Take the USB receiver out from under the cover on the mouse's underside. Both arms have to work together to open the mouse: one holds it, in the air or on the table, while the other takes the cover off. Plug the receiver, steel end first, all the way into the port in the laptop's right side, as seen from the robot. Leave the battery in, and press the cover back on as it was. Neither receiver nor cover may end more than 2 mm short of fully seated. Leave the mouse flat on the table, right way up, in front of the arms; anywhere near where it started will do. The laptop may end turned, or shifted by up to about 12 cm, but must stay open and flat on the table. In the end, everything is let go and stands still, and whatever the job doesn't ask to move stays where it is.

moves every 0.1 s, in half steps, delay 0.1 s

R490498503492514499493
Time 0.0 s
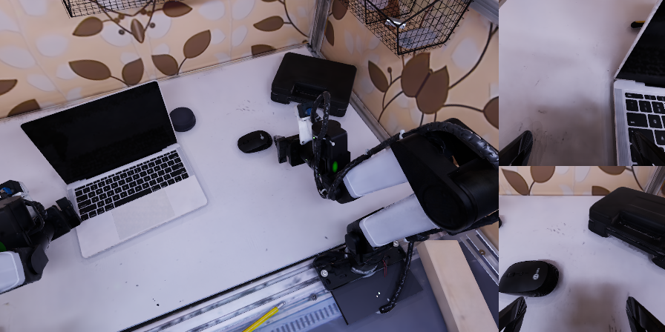C556 R526660383470540587595501532093 L380671332465564569586492551093

R479496505486526499493
R473488509481538499500
R481482516480546501500
R497492514477554500500
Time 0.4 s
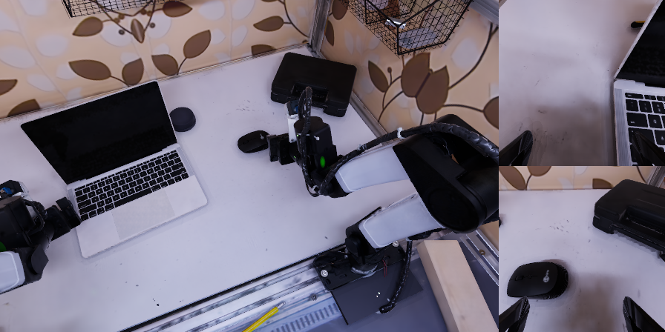C556 R520659383476546586597502526087 L380671332465564569586492551093

R503506508473556498500
R504516501469558497500
R503518497469558497500
R503516497471558497500
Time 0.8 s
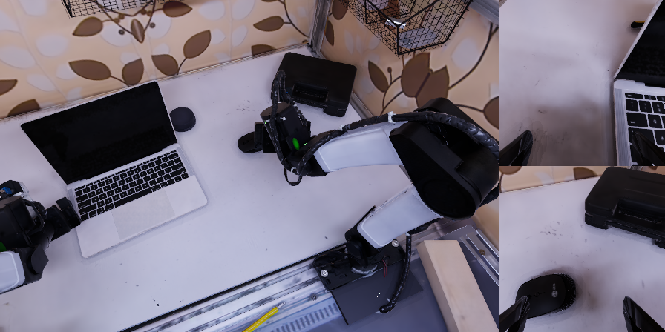C556 R515657386495556583600505504087 L380671332465564569586492551093

R505516493471558497500
R507516492471558497500
R506514490473556498500
R508514486473556498500
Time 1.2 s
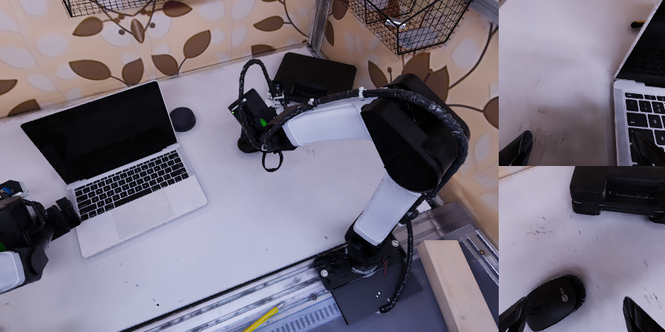C556 R510659388514569571597505475087 L380671332465564569586492551093

R507512483474554501500
R505512482474552501500
R503510482473552503500
R499512480473550504500
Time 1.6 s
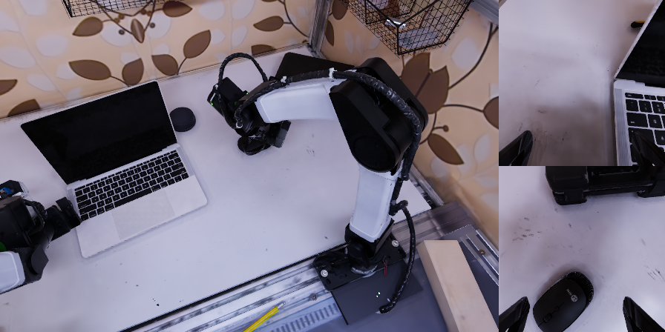C556 R508660389526576560589505454087 L380671332465564569586492551093

R498514478472548506500
R499514476472548506500
R499514476471550508500
R498512478472550511500
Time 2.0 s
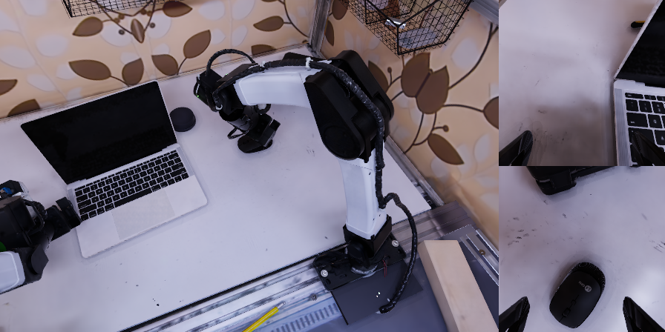C556 R503661390531584545577506436087 L380671332465564569586492551093

R502512479472550511500
R502512477472550511500
R498512478474550511500
R499512476474546511500
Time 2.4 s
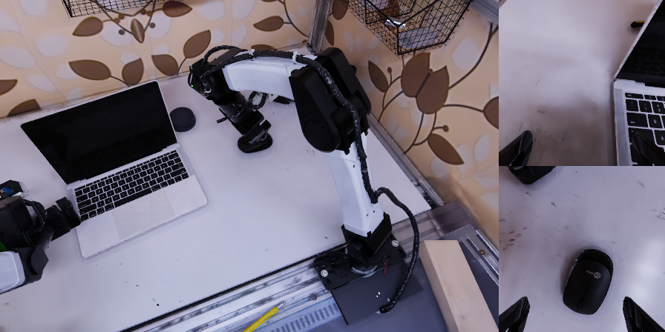C556 R499662391530590530559507420087 L380671332465564569586492551093

R500512477477542510500
R502510477478536507500
R502510479481534505500
R499510480481534505500
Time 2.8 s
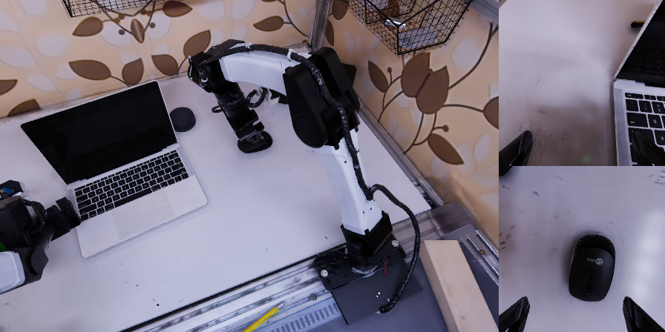C556 R496663390526595518543505410087 L380671332465564569586492551093

R501508481481534505500
R507508481484526502500
R514506482486516497500
R516506481488510493500
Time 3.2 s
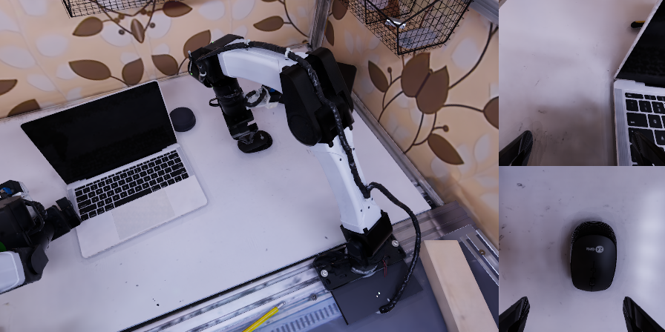C556 R494663390521597511530504405087 L380671332465564569586492551093

R515504482488506491500
R517504485490504492500
R516504487490504492500
R516504487492502493500
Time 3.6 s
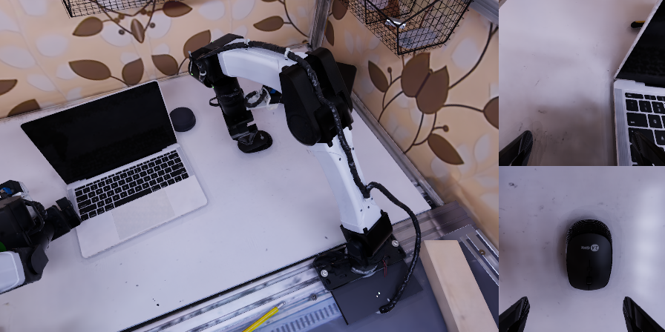C556 R494663389522597508528502404087 L380671332465564569586492551093

R512502492494502493500
R508500495
hold
hold
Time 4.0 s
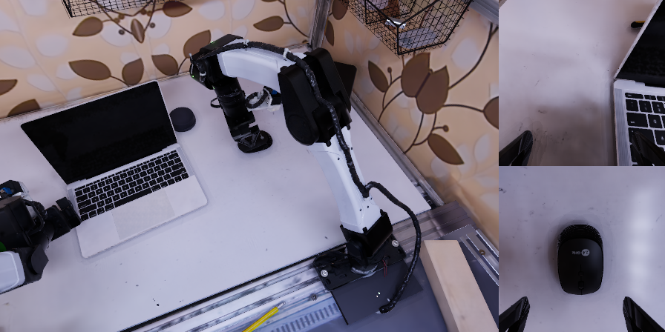C556 R496664388525597505527498404087 L380671332465564569586492551093

hold
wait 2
R507520503502498501500
R516536504502496501500
R523548502
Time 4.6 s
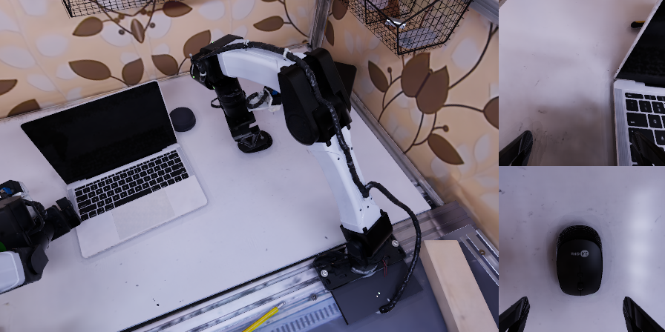C556 R497665388525597504527497404087 L380671332465564569586492551093

R519540507503494503500
R508524512507492505500
R499506513509492505500
R498502510509492505500
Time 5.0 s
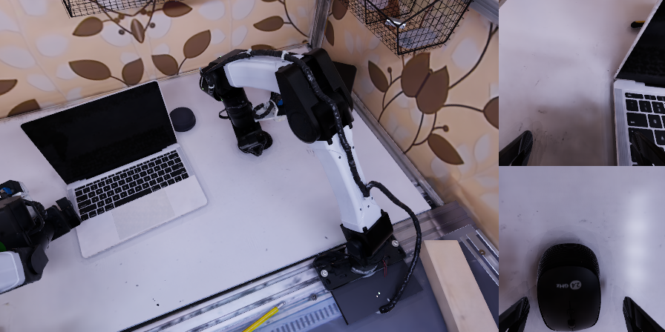C556 R501674387527596502527494404087 L380671332465564569586492551093

R501502509509492505500
R503504508507492505500
R503498510507494505500
R500496511509494505500
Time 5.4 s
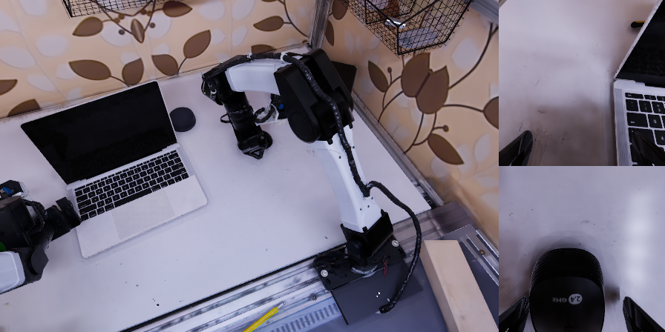C556 R501677387526596502528495404087 L380671332465564569586492551093

R501498509507496503500
R502498505506496502500
R502498505506496502500
R502498505506494502500
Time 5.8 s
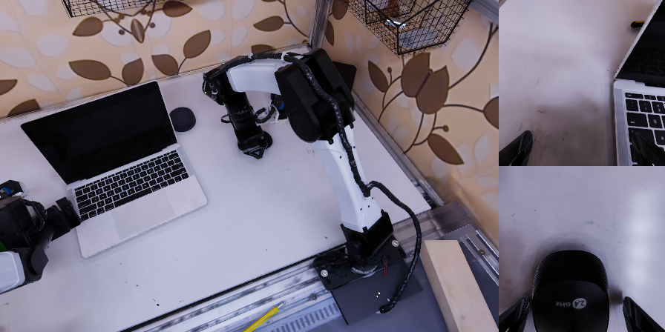C556 R501677388525597503528496404087 L380671332465564569586492551093

R502498505506496502500
R502498505506496502500
R502498505504496501500
R502496505
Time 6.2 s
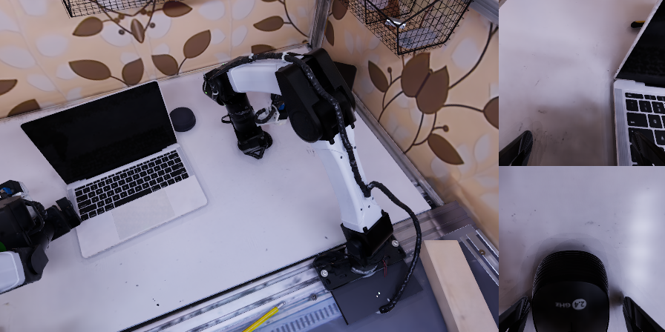C556 R501677388525597504529497404087 L380671332465564569586492551093

R502496505
R501496503
R501496503
R502496501
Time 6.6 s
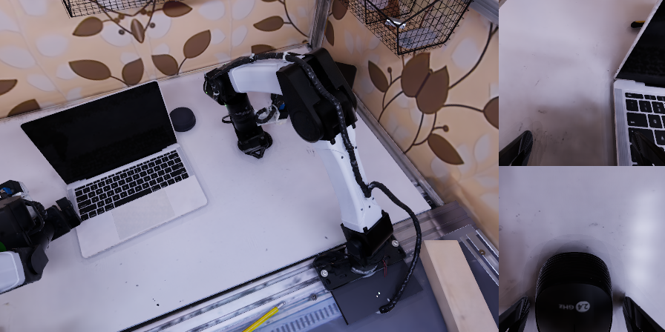C556 R501678388524597505530498405087 L380671332465564569586492551093

R502496501
R501496498
R501496498
R501496498
R501496498
R501496498
R501496498
R501496498
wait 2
R498496499502500501460
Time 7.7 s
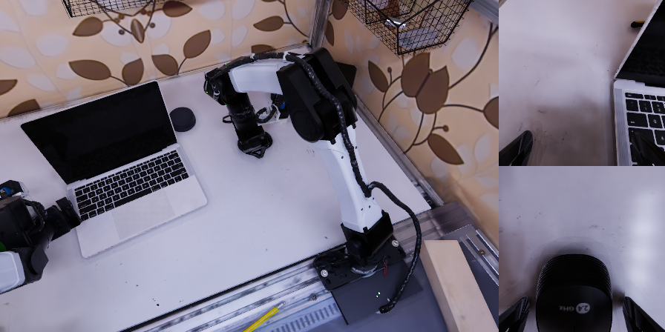C556 R502677388525597505530498405087 L380671332465564569586492551093

R498498499502500501460
R498500499500500500460
R500502500500500500460
R499502502500500500460
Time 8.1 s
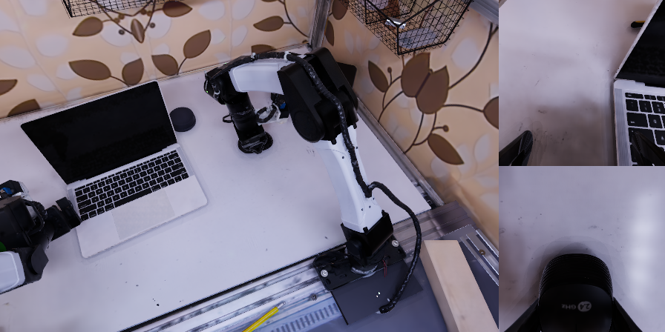C556 R502677388525597506530498405057 L380671332465564569586492551093

R499502502500500500460
R499492502
R497482501
R497470501501494498490
R497458503503490499490
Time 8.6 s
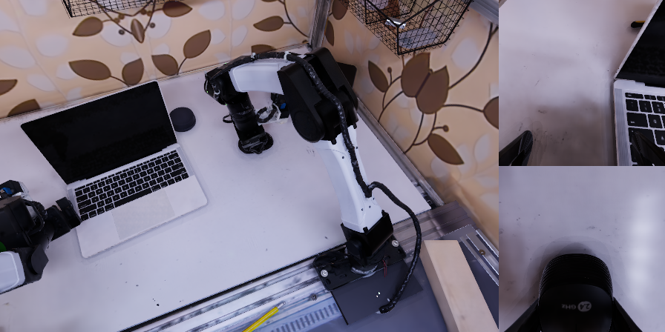C556 R502677388525597505530497405057 L380671332465564569586492551093

R497450507504482500490
R495448507507476498490
R496454505507472498490
R494464504508472497490
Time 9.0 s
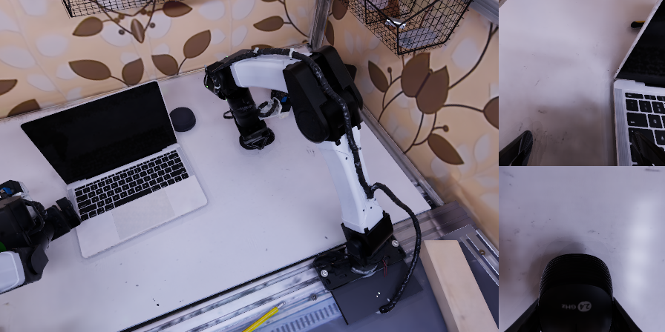C556 R503671388525596508536498407057 L380671332465564569586492551093

R494474498506470496490
R498482495505468493490
R498486493505464493490
R497486497508460495490
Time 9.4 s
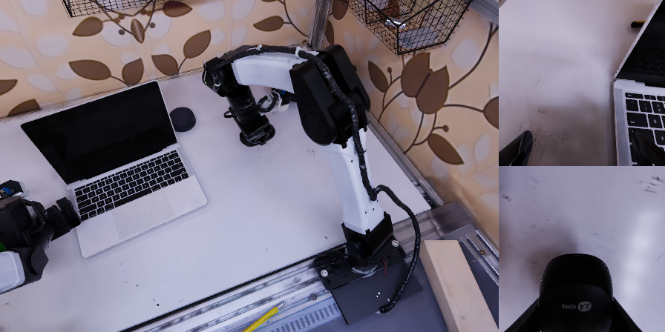C556 R503667387526596513549499413057 L380671332465564569586492551093

R496484499510456495490
R496484500512452496490
R493486502514448497490
R493486502515444495490
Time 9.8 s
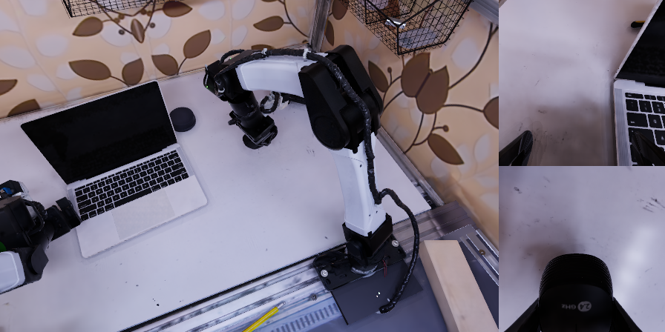C556 R505665385525595521565499424057 L380671332465564569586492551093

R490488503515442495490
R487488506516444498490
R486490508516448498490
R486490508516452498490
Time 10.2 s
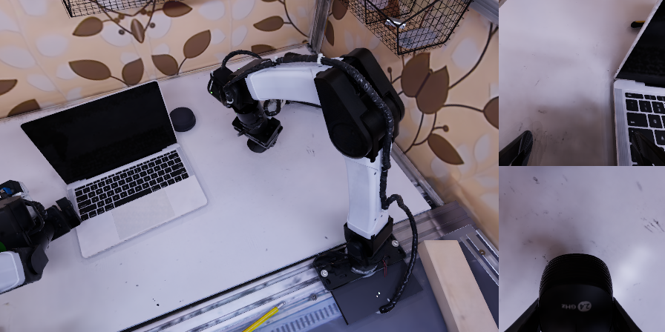C556 R507664382522593529581499441057 L380671332465564569586492551093

R484490509515454499490
R484490509515454499490
R484488509516454502490
R482488508516456502490
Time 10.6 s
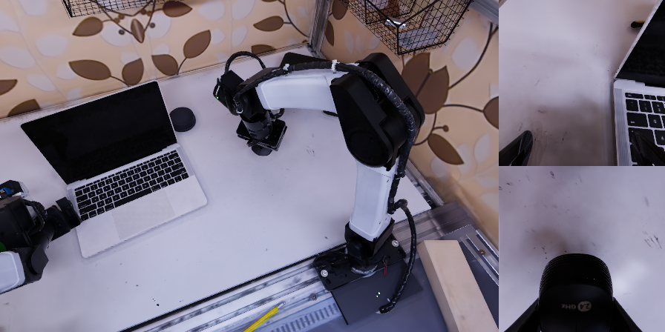C556 R509664380517592536592498461057 L380671332465564569586492551093

R479488509516456502490
R479488511516456502490
R477490508516456504490
R478490507516456504490
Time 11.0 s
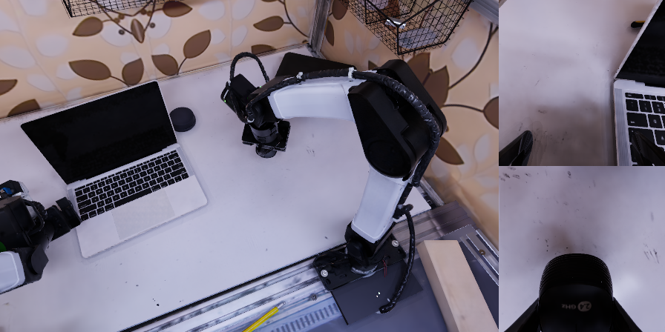C556 R510663378511590542598498479057 L380671332465564569586492551093

R476488508517454507490
R474488507516454508490
R473490509513454510490
R471488508513454511490
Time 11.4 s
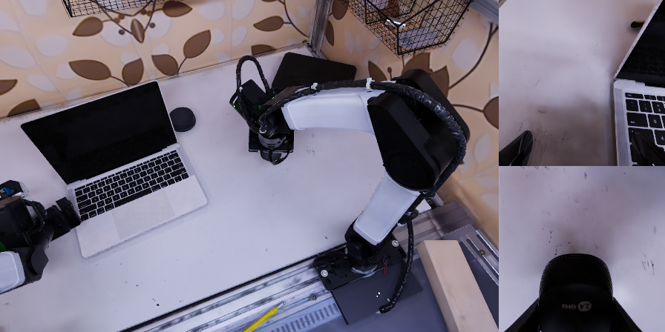C556 R511663376504588547600497497057 L380671332465564569586492551093

R472488511515456512490
R473488509514456514490
R471488508514454514490
R470486510514454514490
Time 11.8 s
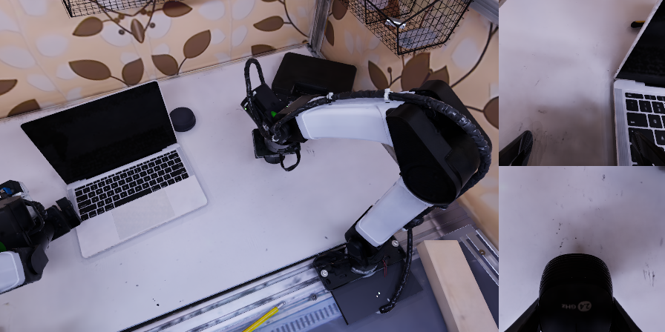C556 R512663374495587549599497516057 L380671332465564569586492551093

R469486509514458514490 L504472491503510499463
R468484511513460516490 L510444480504520500463
R468484511513462516490 L515418473506528500481
R469484509515460517490 L531418476506538500500
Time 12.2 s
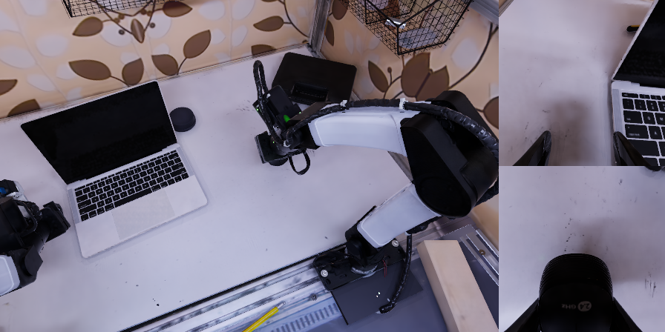C556 R513664373485586549595498532057 L379665330467562571587491548057

R469482507515458517490 L547434478501546496500
R470482506515456517490 L573450494500554496500
R469480507516454519490 L589454509503558499500
R466480510514462518490 L575470512503546499500
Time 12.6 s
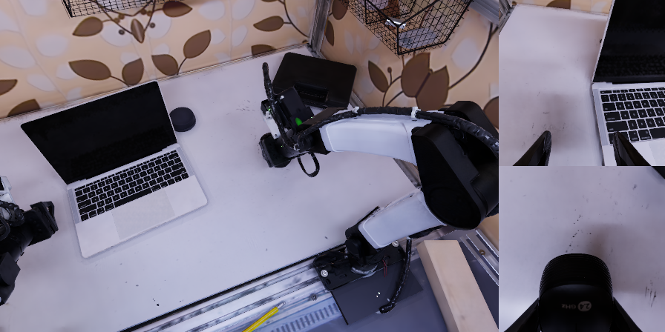C556 R514664371475585547588499548057 L386654327482559579595490529057

R465480508514464518490 L578478520504546500500
R465478508514462518490 L582478527508546501500
R469478507514466518490 L576474530509542504500
R469478507514464518490 L579472533511542504500
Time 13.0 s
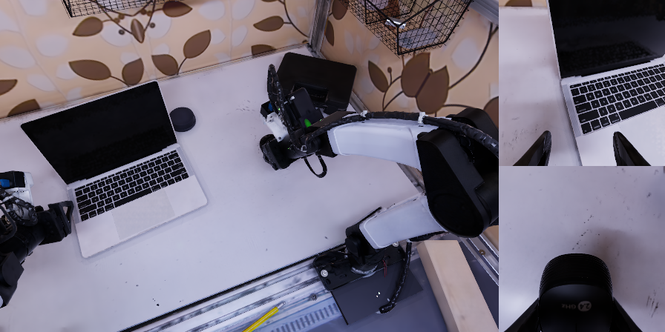C556 R514664370468583545581500558057 L396654329498559580599489511057

R468478505514460518490 L581472536514544503500
R467478507512464518490 L569470533514538503500
R470478506514464518490 L571466538518540503500
R469478503514460520490 L576462542520542504500
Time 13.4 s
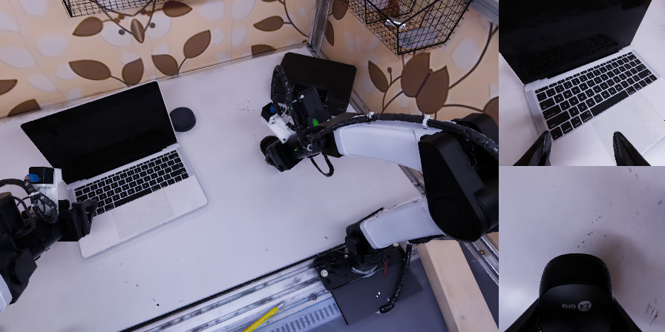C556 R514664370461582541574501568057 L408655331513559579599488492057

R471478504514464520490 L568462539520538504500
R471478502514462520490 L572462541521540502500
R470478499514460520490 L578462543523542500500
R472478500512464520490 L570462540522538500500
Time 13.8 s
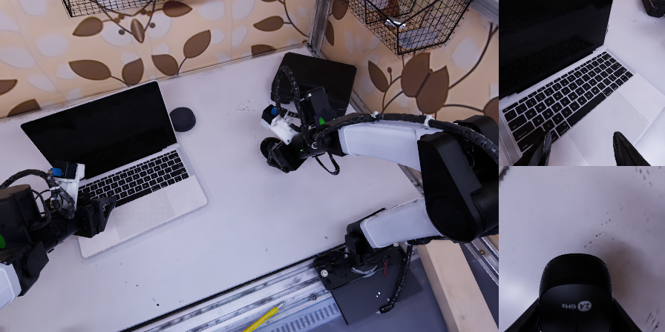C556 R515664369453580537565503576057 L418655335527557577596489475057

R471480497512462520490 L575464540523540500500
R472482494512460520490 L580462542524542499500
R474484494510464519490 L571464538522538500500
R475488492508462518490 L575466538522540498500
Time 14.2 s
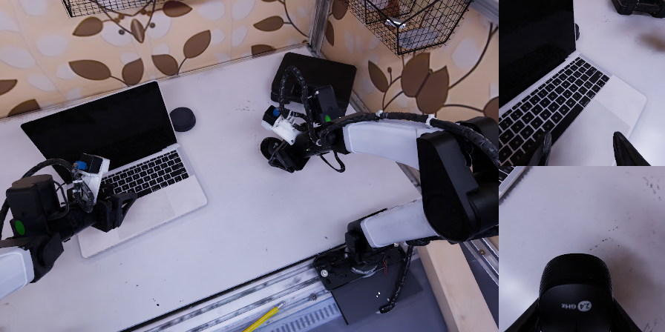C556 R515663368446577533554502584057 L429655339542555573590489457057

R476490491505458519490 L582466538523542496500
R477490493505462519490 L575468533520538497500
R476484495507462520490 L579470533521540495500
R473476498508460523490 L583470534524542494500
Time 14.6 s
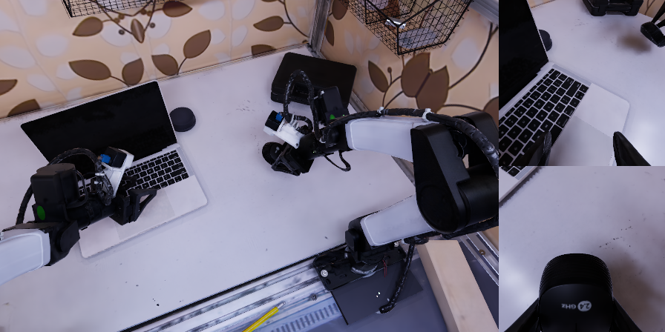C556 R516665366441577525543504590057 L440656342554552566581489442057

R473474503509464521490 L576474532521538495500
R474474501508462523490 L579476529519542495500
R475476497510460523490 L585474531520544493500
R477478498508464523490 L575476529520540493500
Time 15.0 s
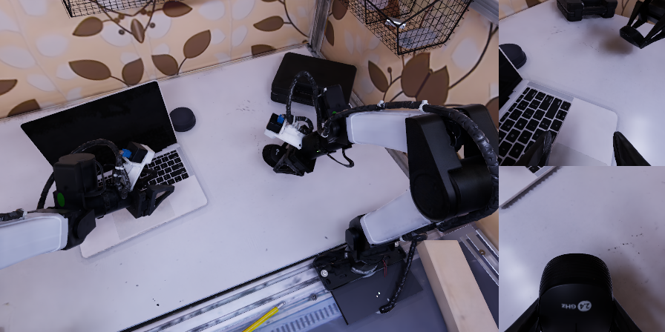C556 R516665365436575517531505595057 L450656346566548558570491429057

R478478496508460524490 L580482525518542492500
R477478493507454526490 L584486522517544489500
R479478494507458526490 L577484521516540491500
R478480491507458526490 L580486520516542491500
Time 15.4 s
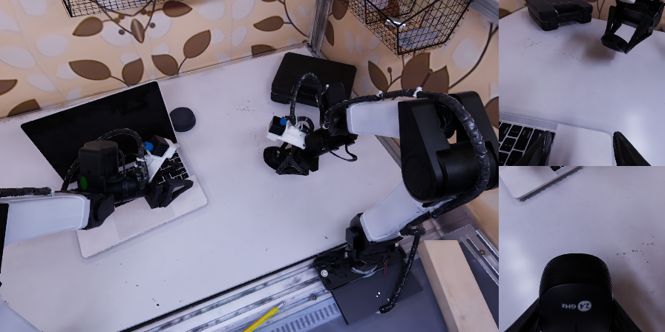C556 R516665364431572506513505599057 L463658351578544545553492416057

R477482487507458526490 L585488520515544489500
R478482491505464526490 L574490518513540490500
R478484491503470525490 L579498513510542491500
R476484491503472525490 L582500510510546491500
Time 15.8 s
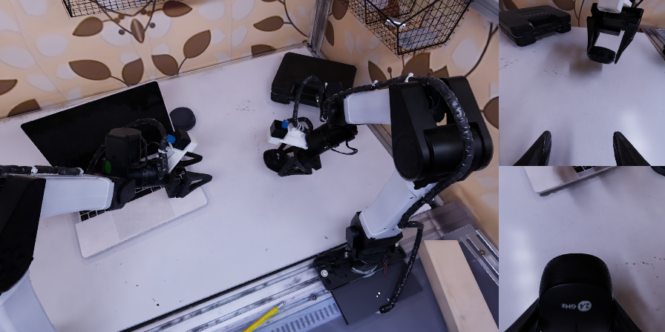C556 R516666362429570496497503600057 L474658356585540533538495408057

R476484495501478524490 L572500507508540490500
R475486499501484524490 L568506501505534491500
R474488501500488522490 L559510493500528494500
R474488501500490522490 L556510498502524494500
